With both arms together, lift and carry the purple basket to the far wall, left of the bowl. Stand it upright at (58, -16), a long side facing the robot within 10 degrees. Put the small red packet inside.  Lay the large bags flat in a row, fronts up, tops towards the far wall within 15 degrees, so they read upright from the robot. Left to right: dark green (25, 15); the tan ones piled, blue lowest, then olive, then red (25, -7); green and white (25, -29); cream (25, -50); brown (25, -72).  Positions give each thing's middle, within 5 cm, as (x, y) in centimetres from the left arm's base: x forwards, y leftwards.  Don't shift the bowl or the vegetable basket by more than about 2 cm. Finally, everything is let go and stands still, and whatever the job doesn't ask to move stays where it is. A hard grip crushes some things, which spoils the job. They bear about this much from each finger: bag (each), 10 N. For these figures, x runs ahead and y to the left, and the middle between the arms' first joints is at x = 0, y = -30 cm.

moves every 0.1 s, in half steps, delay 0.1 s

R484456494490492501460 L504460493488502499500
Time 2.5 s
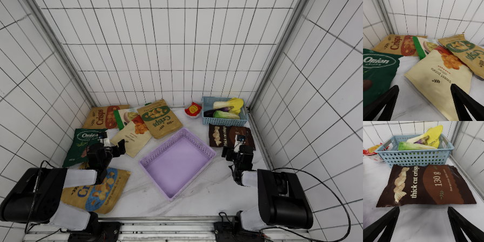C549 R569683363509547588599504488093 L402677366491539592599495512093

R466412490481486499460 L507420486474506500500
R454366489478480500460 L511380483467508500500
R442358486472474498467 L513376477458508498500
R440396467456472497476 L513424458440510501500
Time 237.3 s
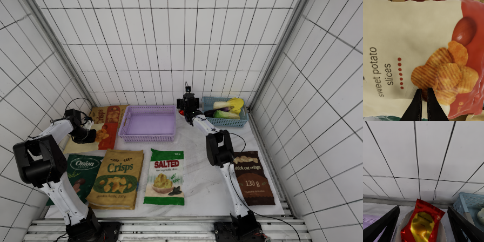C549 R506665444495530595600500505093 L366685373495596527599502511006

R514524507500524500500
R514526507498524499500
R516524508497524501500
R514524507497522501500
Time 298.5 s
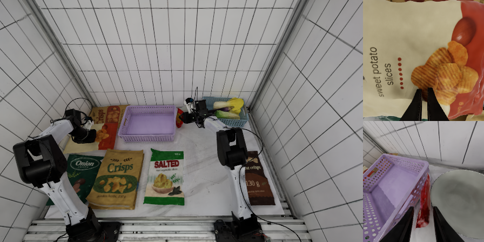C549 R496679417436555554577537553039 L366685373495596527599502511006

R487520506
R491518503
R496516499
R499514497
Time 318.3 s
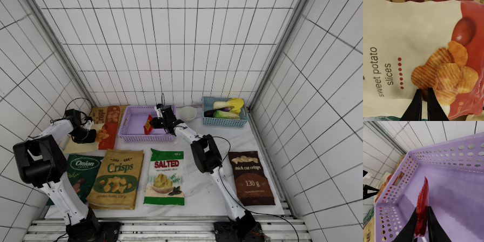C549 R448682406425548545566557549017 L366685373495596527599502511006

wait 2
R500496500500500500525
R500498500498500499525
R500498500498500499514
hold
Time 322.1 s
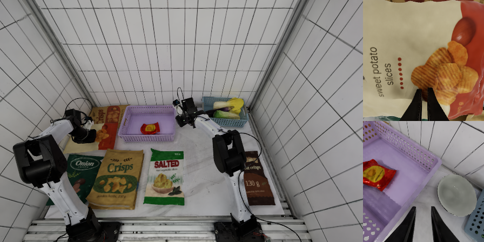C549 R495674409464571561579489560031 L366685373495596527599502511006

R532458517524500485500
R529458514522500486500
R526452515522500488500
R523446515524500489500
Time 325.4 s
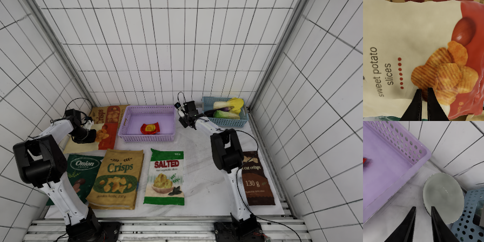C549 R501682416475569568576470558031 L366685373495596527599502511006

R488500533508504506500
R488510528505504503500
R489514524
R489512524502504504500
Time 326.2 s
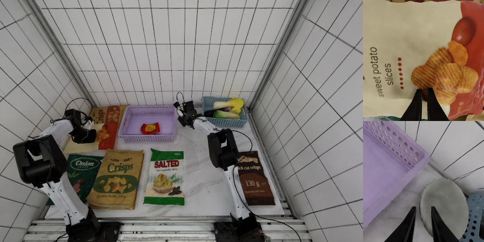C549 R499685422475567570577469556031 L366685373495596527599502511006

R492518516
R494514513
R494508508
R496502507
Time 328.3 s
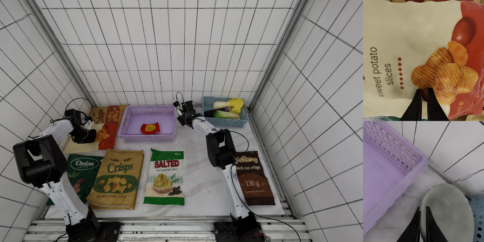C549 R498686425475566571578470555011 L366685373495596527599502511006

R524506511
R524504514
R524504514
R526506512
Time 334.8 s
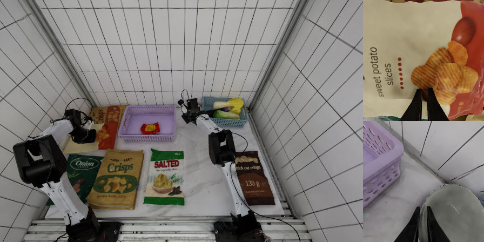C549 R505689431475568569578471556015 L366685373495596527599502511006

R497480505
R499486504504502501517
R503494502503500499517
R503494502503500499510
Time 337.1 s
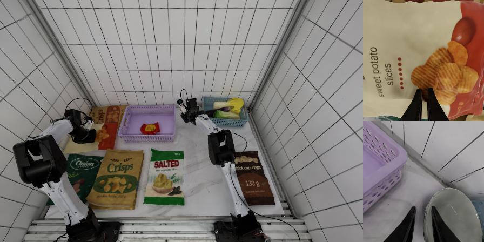C549 R503687431475566571577470556032 L366685373495596527599502511006

hold
hold
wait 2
R499476502503500502500 L512452501
R499450502504498505500 L522404500
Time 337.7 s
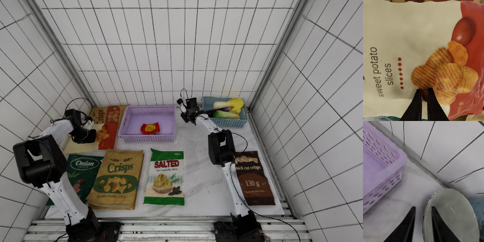C549 R503687431475566571578470555032 L366685372495596527599502511006

R500416500508496510500 L532378499503516499500
R499392497510494514500 L539370495504532501500
R513394480504500515500 L548402479501538498500
R530414462497506512500 L554436469498538499500
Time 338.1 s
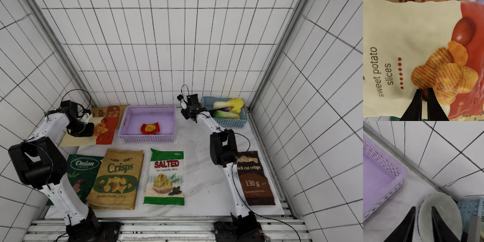C549 R504672432472560575578469554032 L370668374496595530600503502006

R541442448488510511500 L560460468497536498500
R533474457484508509500 L551470474498528496500
R534484456482510509500 L561480473498526496500
R539488449479512510500 L571488468499524497500
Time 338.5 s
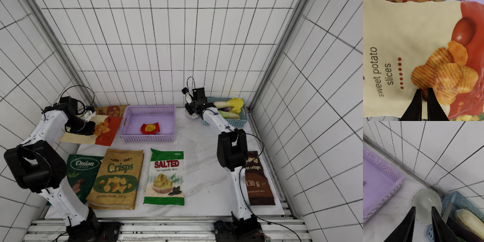C549 R511659426473559576582472550032 L376664371501596529599503488006

R547484440476514511500 L586490464499526497500
R536480452483512511500 L570486474502522497500
R541478453483512511500 L567482482507520497500
R545488446482512509500 L569486479506520499500
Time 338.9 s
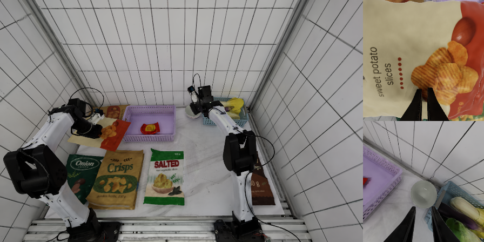C549 R517654419476563574585477547032 L387664366504596526598502478006

R554496437477514509500 L581492472504522498500
R540502450480510508500 L567488482506520499500
R543500449481512507500 L566486484507518497500
R548504446481512507500 L570488482507518497500
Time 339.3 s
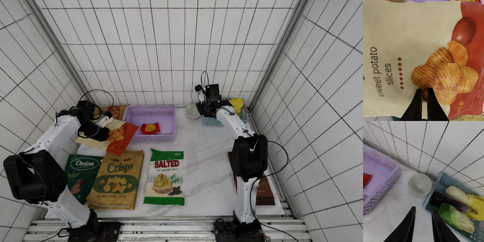C549 R527649412480565573589481541032 L399663362508596526594501467006

R558510435477514506500 L581490475504520498500
R543508447481510507500 L573490481504518498500
R546502449482512505500 L570490482504516498500
R549506444481512507500 L569492479504514498500
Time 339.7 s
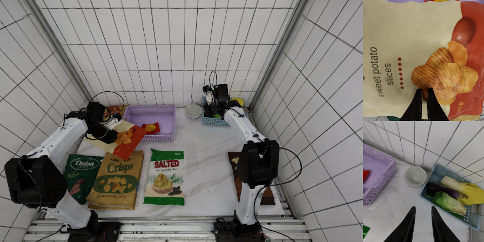C549 R537646404484569571592484536032 L411663359511596525590501456006

R558510435477514506500 L578492473504516498500
R542510444479510506500 L568490478504512498500
R545506446481512507500 L564490480504512498500
R547510440478512507500 L567492479504512498500
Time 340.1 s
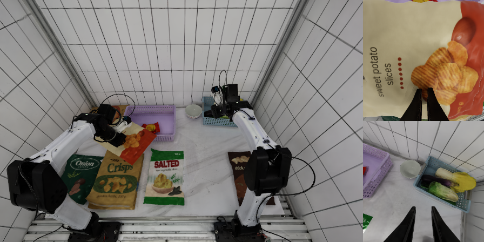C549 R545643397488572569594486531032 L421663355514596524585501448006

R557512432476514508500 L575494473504514498500
R540512443480510508500 L563494477504512498500
R543510442480510508500 L561492480506510499500
R544512441477510509500 L564492480506510499500
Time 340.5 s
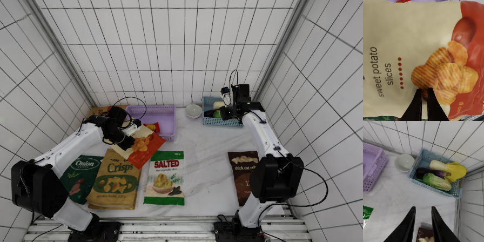C549 R556640388493575566596488524032 L434663351517596522579500439006

R551510433476512511500 L576494476504514501500
R538512443479508510500 L562492479503512499500
R541510441479508510500 L561492480503512499500
R541510438477508509500 L564492483504512498500
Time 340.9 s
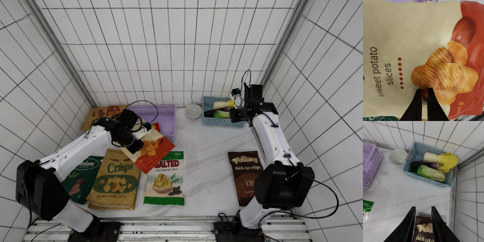C549 R564638381495577563598491518032 L445663347519596521574500432006

R547510433476508511500 L577492481504516498500
R535508444480504508500 L567492487504514498500
R538502443482504509500 L568494492504512498500
R539496442482504509500 L570498491503514499500
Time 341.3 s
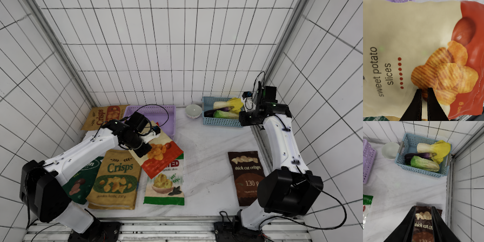C549 R573637373497581558599495511032 L455662343522596520566501425006

R546490437482506509500 L583500488503516499500
R534490448484504509500 L570500489501514498500
R512496464488500507500 L568498488501514498500
R491504482490496508500 L571498487501514498500
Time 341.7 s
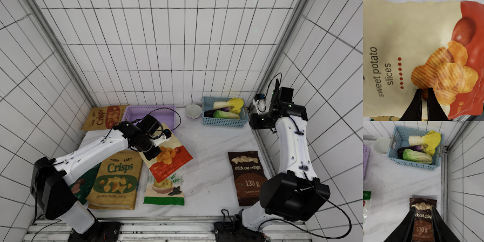C549 R583635365500584554600497505032 L466662340524595518558501419006

R482506491491494506500 L582498485501518498500
R484506494493494507500 L569502483500516500500
R485504497494494506500 L564504483499514502500
R485504497494494506500 L567504482499516502500
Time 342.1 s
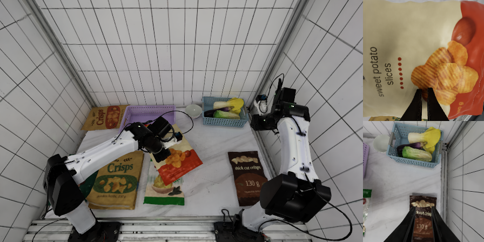C549 R583635364499585553600498506032 L479662337527595516549501413006

R488506499495496504500 L579502478499520502500
R490512501495496504500 L565504478499516502500
R493514503495498504500 L563504477499516502500
R498512503 L565504478499518502500
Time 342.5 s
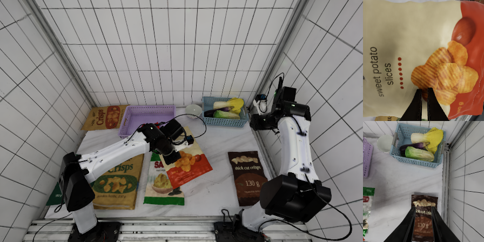C549 R581634363496585552600500508032 L491662333528595513540501408006

R501510506 L580504476499522502500
R502506504 L566506477499520502500
L564510473498520503500
L564510473498522503500
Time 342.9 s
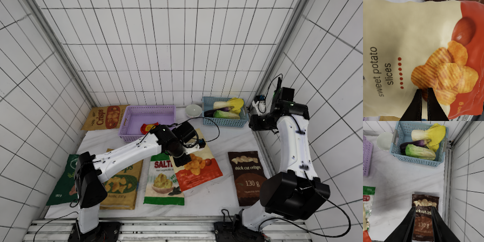C549 R581636363495586550600501508032 L502662330530595511531502405006

L578508473498524503500
L562510472496522502500
L556530470495522504500
L550546471494524506500
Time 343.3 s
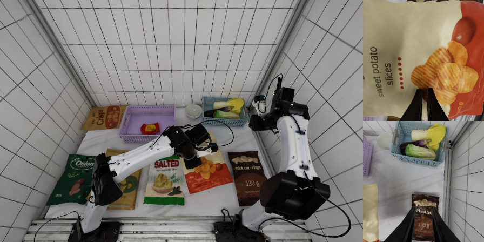C549 R581636363495586550600501508032 L513662328532594509522502403006

L549546477495522504500
L538566479496520502500
L522580481496518502500
L518592488498516499500
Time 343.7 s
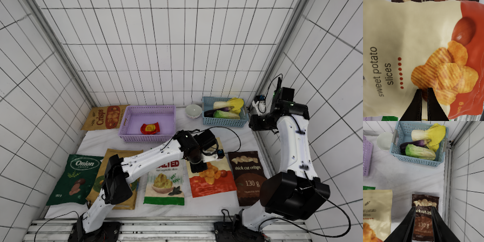C549 R581636363495586550600501508032 L519669325530595505514501401006

L519568493499512497500
L522562496501512496500
L526556498500510493500
L519566493499510494500
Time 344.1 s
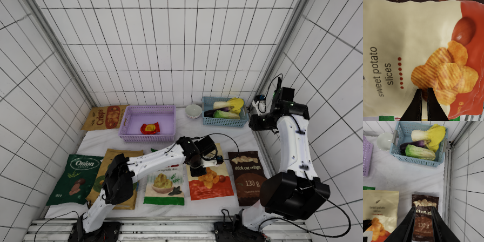C549 R581636364495586551600501508032 L519679325530595504509501400006

L514568493497510498500
L514560493498510499500
L513550494499508497500
L510544492498508499500
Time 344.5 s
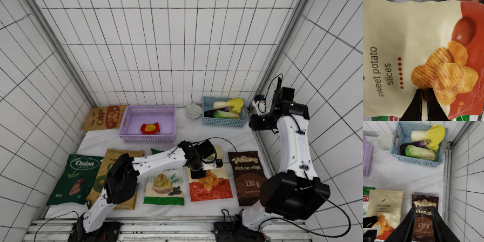C549 R581636364496586551600501508032 L520687325531595503506502400006

L508540491498506499500
L510538492497506498500
L507540490496506499500
L507540490497506501500
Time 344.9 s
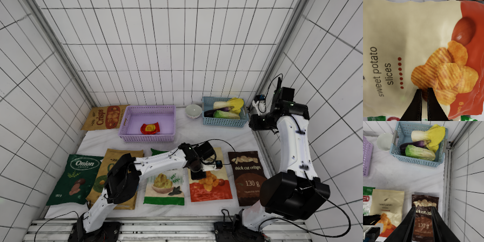C549 R581636364496586551600501508032 L521690325532595504506502400006

L504538491496506502500
L502534489496504502500
L502528489
L502526489
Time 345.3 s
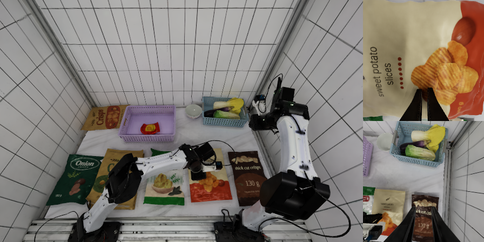C549 R581636364496586551600501508032 L521691325532595504505502400006

L502524489
L501524488
L499522490
L498516492
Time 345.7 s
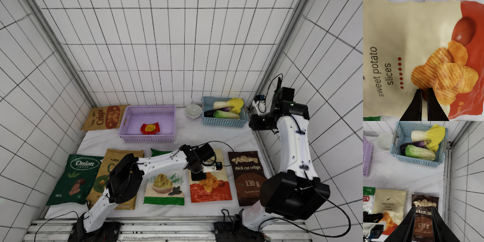C549 R581636364496586551600501508032 L521694324531595502504501400006

L502506497
hold
hold
hold
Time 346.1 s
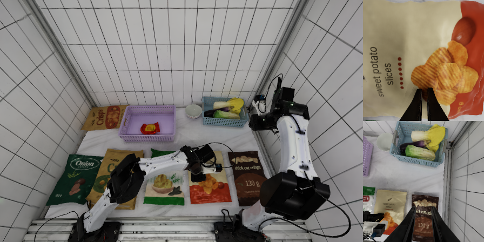C549 R581636364496586551600501508032 L521695324531595501504500400006

hold
L502498501501500498514
L502498501501500498509
hold
hold
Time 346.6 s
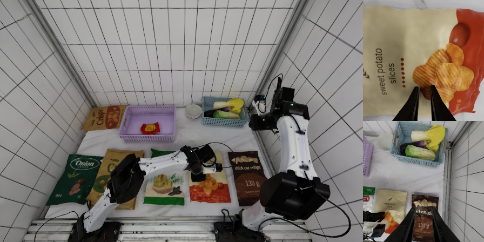C549 R581636364496586551600501508032 L522695324532595502503501400016

hold
hold
hold
L498452499
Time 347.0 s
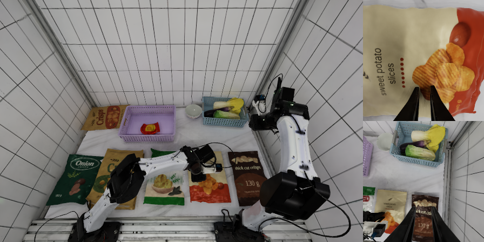C549 R581636364496586551600501508032 L522695324531595501503500400016

L500408500
L477398516501496498500
L456402533502490494500
L427422538499486497500
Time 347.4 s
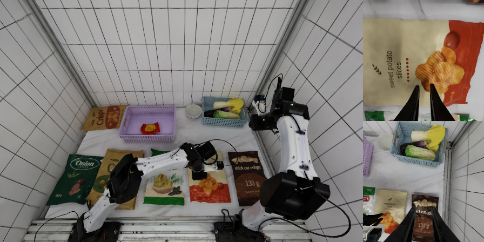C549 R581636364496586551600501508032 L521687324532595502503500400016

L433440540499486497500
L434444545502486497505
L435444543503488495505
L427440545502488494500
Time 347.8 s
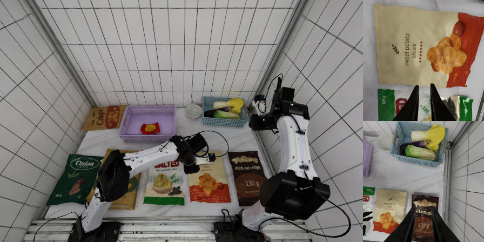C549 R581636364496586551600501508032 L510682330530595503511499401020

L442440541503490492500
L441440542504488493500
L437444540504488493500
L427446541502488494500
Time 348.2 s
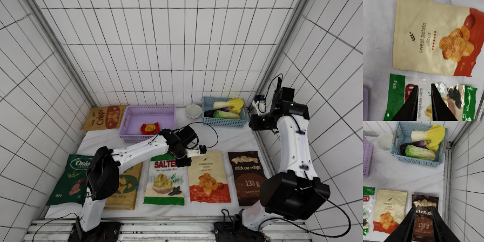C549 R581636364496586551600501508032 L501677336532595505517500401020

L439448538502488494500
L437452540504486493500
L432458537504484493500
L424460543503480492500
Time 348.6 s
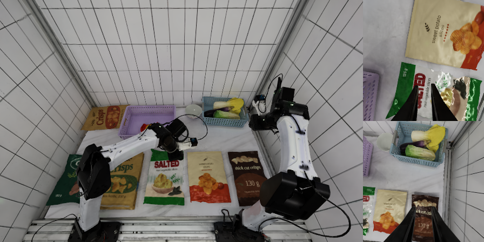C549 R581636364496586551600501508032 L493674342532594507523499403020

L441460542506482492500
L441462545507478490500
L440468544508478488500
L430470547508472488500
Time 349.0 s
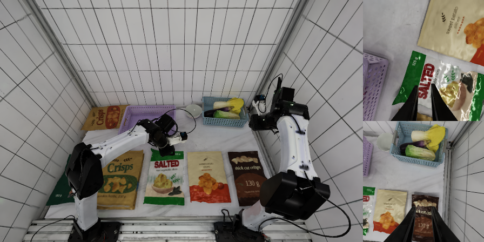C549 R581636364496586551600501508032 L481673348533594510534498406020

L442466548509476489500
L442464551509474489500
L441464550509472489500
L429468553509468489500
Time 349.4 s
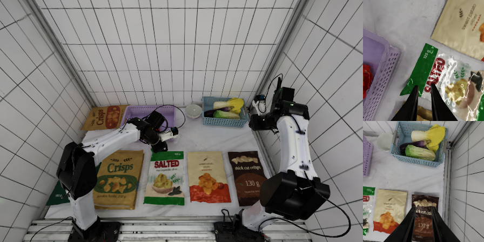C549 R581636364496586551600501508032 L472673354533593515543499410020

L439468546509472489500
L440466547509472489500
L439466548511472491500
L427468555511468491500
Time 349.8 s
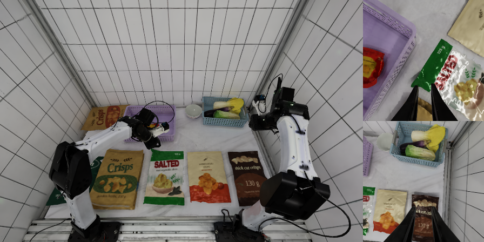C549 R581636364496586551600501508032 L462673361533592520555499416020

L439468546511472491500
L437468547511470491500
L436466549511470491500
L425466556511466491500
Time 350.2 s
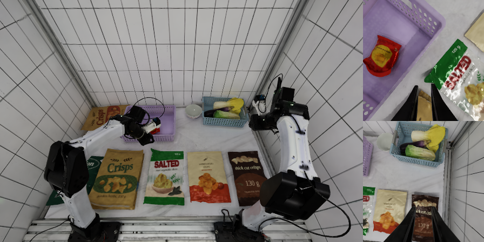C549 R581636364496586551600501508032 L453673367532591526565499424020

L439466546511472491500
L440468544513470492500
L439470548513468492500
L426472554513464492500
